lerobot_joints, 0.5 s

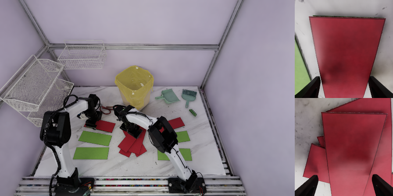R joints 47 130 106 -68 0 80, 293 13 32, -1 -3 -100, -55 -84 3, 88. L joints -6 117 83 -57 -1 -85, 372 266 20, -1 0 -100, 98 -20 -1, 73. Camera -109 -81 905, 63 -1 -78, 0 -100 1
{"right_j1.pos": 46.7, "right_j2.pos": 129.9, "right_j3.pos": 105.8, "right_j4.pos": -67.9, "right_j5.pos": 0.1, "right_j6.pos": 79.7, "right_grip.pos": 95, "left_j1.pos": -5.6, "left_j2.pos": 116.8, "left_j3.pos": 82.5, "left_j4.pos": -56.7, "left_j5.pos": -0.7, "left_j6.pos": -84.7, "left_grip.pos": 78}

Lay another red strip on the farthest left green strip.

{"right_j1.pos": 46.3, "right_j2.pos": 130.6, "right_j3.pos": 104.5, "right_j4.pos": -67.0, "right_j5.pos": 1.1, "right_j6.pos": 81.0, "right_grip.pos": 96, "left_j1.pos": -5.4, "left_j2.pos": 116.8, "left_j3.pos": 82.1, "left_j4.pos": -55.9, "left_j5.pos": -0.7, "left_j6.pos": -83.8, "left_grip.pos": 73}
